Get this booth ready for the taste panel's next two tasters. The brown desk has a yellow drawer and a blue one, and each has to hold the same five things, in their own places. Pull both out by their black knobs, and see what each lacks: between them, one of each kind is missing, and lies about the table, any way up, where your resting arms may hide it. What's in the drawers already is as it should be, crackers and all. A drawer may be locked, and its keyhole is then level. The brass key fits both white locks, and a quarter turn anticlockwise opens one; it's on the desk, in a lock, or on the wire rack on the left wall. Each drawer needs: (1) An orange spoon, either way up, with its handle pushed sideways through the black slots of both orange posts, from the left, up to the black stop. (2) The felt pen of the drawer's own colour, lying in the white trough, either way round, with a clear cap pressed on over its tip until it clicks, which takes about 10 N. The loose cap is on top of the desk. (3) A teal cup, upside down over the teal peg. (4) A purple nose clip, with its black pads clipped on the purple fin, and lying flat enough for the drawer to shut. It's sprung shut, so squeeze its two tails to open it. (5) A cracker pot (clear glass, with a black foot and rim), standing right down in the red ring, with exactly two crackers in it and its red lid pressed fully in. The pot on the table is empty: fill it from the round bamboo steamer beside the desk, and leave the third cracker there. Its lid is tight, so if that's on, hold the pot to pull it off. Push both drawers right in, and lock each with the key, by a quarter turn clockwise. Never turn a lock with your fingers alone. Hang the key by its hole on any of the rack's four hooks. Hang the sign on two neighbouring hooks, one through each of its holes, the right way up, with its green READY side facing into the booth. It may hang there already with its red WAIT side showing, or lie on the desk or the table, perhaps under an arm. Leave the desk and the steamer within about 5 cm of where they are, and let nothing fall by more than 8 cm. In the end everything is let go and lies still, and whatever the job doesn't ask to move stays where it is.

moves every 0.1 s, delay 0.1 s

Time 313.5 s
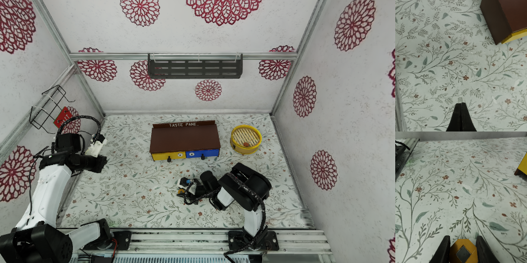C551 R474716335410541515516500599030 L394679352512585551597501476000

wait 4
R501506500
R501511500
R501514500
R502518499
R502515499
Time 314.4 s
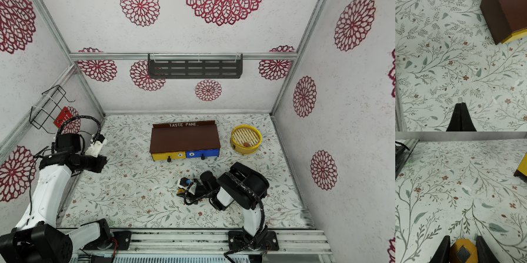C551 R474717335410540515516499599030 L394679352512585551597501476000

R502513499
R502513499
R502516499
R503515498
R502511498
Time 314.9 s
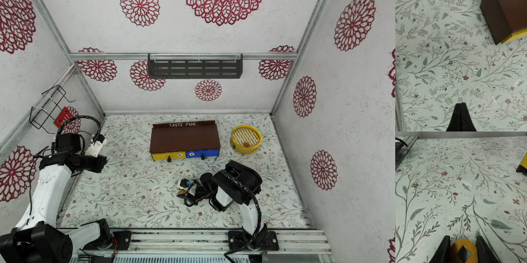C551 R474720335409540515516499599030 L394679352512585551597501476000

R502508499
R502508498
R503509498
R503510498498500498490
R503509498498500498490
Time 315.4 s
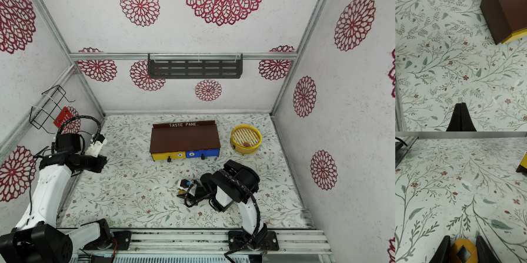C551 R474721335409539515516498599030 L394679352512585551597501476000

R502505499
R502502499
R501501499
R501502499
R501502499
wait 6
R501501499499500499514
R501501499499500499513
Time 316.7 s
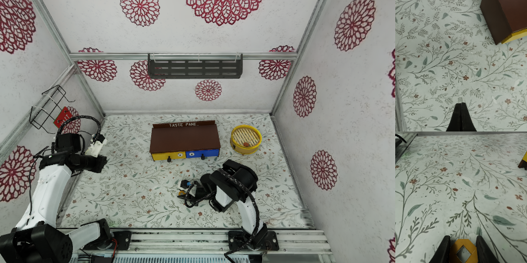C551 R474722335410540515516499599031 L394679352512585551597501476000

R501501499499500499509
hold
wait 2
R509490497 L513506497502506498540
R518480496 L525512495504512495540
R524469501500502500500 L536517492505516493529
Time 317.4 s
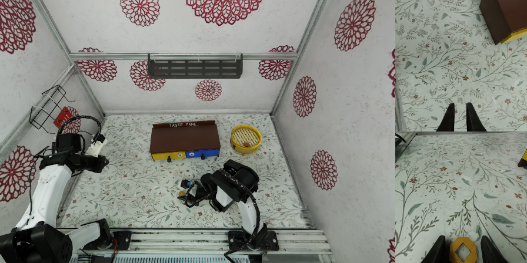C551 R476721335410541515517500599041 L395680352513585551596501474027

R524464507500502501500 L540517491506519492505
R520471507499502500500 L536511495507517492500
R520478509497503499500 L535509496508517492500
R519481512496503498500 L535510496508517492500
R519478518496505498500 L536511495508517492500
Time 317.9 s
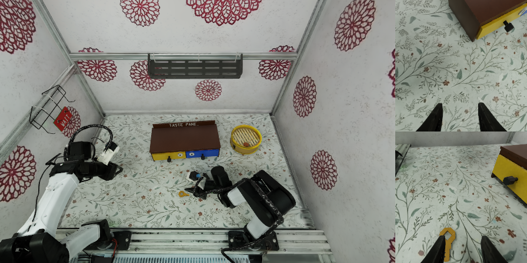C551 R485708340411539523523497597041 L406686349527582550590496457043

R517471523498505500500 L536511495508518491500
R515467525499505501500 L536510495508518491500
R515469524498505501500 L536509495508518491500
R515468523498505500500 L537509495508518491500
R515467524499505500500 L537509495509518490500
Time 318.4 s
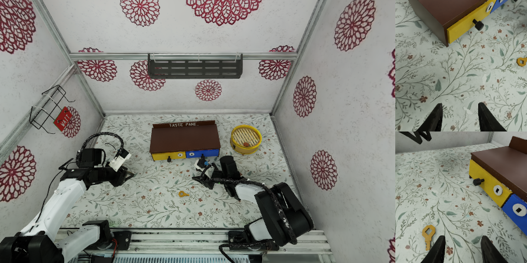C551 R495698351415541533536499593041 L420693346545577546578492438043

R515465524500505501500 L536509494508517490500
R515466523500505501500 L539511493508519490500
R515467521500505501500 L543512493509521489500
R509472515500503501500 L535510494507517490500
R503479508 L536510494508517490500
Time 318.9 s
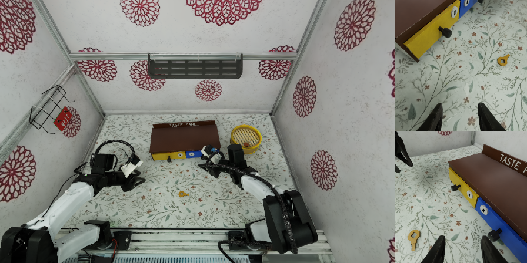C551 R503688361419542542546500589041 L433699343560570539562490422043

R498486502 L538509494509518489500
R497488500502498502500 L533508494507516490500
R497486501503498502500 L534509493507517490500
R497485502504498502500 L538508493509519489500
R497485502504498502500 L534507492508517490500
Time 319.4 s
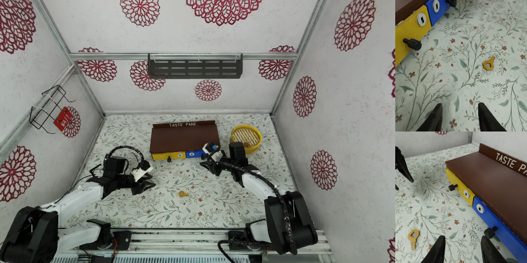C551 R504687361420544541547502588041 L445705342572562530545490411043

R497486503504499502500 L534508490508518489500
R497489503503499502500 L536506492510519488500
R498494502 L532505492508517489500
R499497501 L531505490508516489500
R499498501 L529502491509515489500
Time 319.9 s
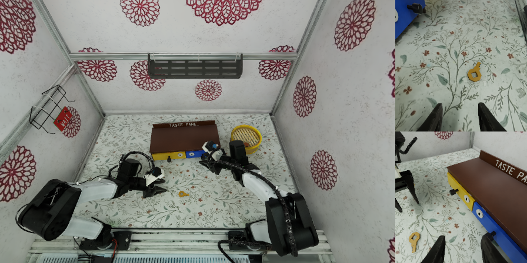C551 R503684362419541541545500589041 L458711339582555517525491404043

L529503490508516490500
L521502490506513491500
L518498493506511491500
L517496495506510492500
L516497494505510493500
